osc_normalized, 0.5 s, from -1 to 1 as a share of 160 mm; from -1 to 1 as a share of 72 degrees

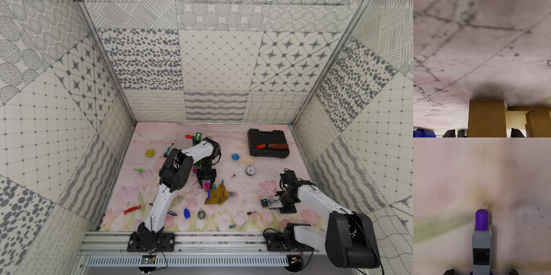R 146 -313 15, -2 -4 -100, 100 3 -2, 37. L 252 63 34, -51 -1 -86, 2 -100 -1, 44. Camera -116 76 888, 64 -1 -77, 0 -100 2

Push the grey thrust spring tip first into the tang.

[0.004, -0.007, 0.006, -0.001, 0.001, -0.004, 0.17, 0.000, -0.009, 0.009, -0.003, -0.001, 0.001, 0.05]
